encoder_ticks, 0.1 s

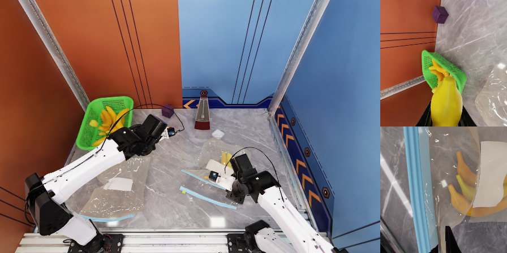R joints 21 53 41 -57 -5 -46, 177 -223 116, 29 19 -94, 89 -40 20, 7. L joints -44 91 87 -53 -42 44, 353 124 266, 76 21 -62, -59 -17 -79, 28. Camera -132 -63 880, 65 0 -76, 0 -100 0
2292,2651,2513,1396,1991,1528,7,1553,3087,3039,1450,1569,2545,28

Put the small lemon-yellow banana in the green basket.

2292,2651,2513,1396,1991,1528,0,1626,3142,3065,1442,1589,2547,0
